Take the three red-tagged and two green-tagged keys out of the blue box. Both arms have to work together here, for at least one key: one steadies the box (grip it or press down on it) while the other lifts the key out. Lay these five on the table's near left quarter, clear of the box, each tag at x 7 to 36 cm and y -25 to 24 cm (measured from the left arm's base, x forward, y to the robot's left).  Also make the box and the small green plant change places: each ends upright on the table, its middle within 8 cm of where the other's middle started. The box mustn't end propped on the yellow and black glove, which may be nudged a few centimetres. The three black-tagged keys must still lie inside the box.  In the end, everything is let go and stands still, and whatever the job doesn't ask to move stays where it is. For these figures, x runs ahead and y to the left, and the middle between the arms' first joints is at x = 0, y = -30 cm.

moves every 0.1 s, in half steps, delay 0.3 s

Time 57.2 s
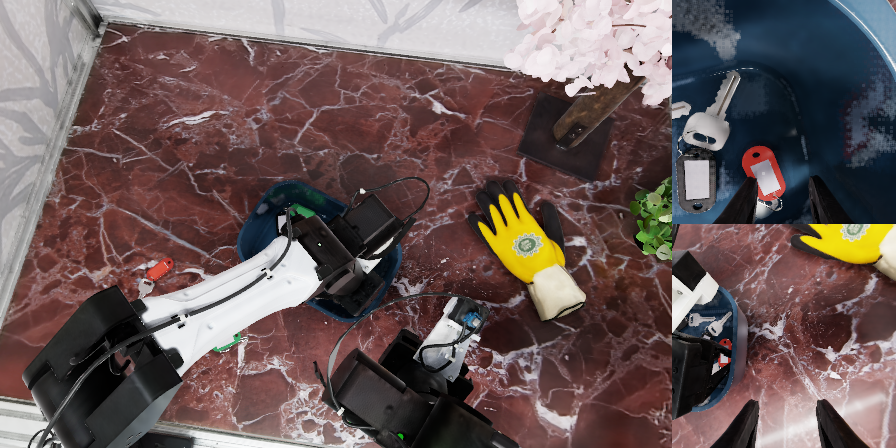C572 R527661259518581556586515450039 L509685283524597499572481433035

L489468520512488510500
L490470516509490507500
L494470513507492503500
L498468512506494501500
L501472510504494499500
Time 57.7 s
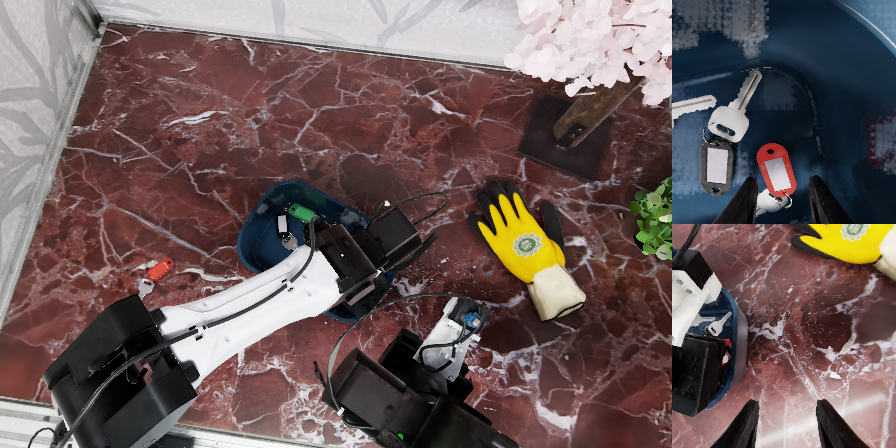C572 R527661259518581556586515450039 L508685284511599509575497434035

L501478506
L500484502
L500488500
L502488502
L504488501
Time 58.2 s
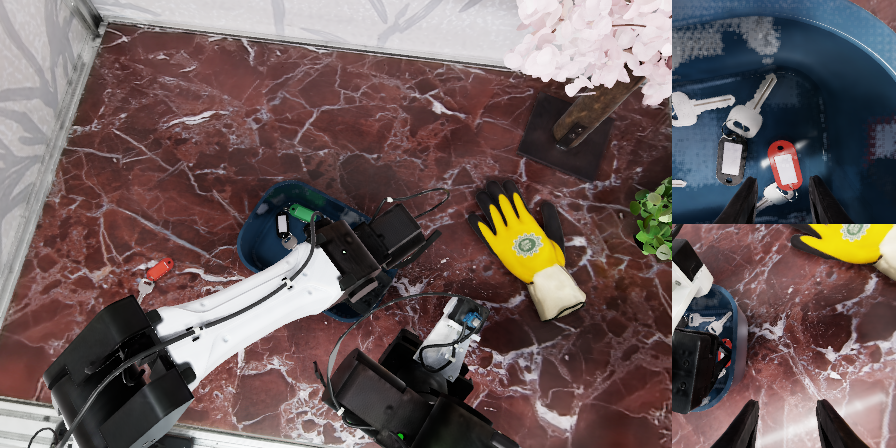C572 R527661259518581556586515450039 L507683285509599511578500437035

L505488503
L505488503
L504490501
L502494502
hold
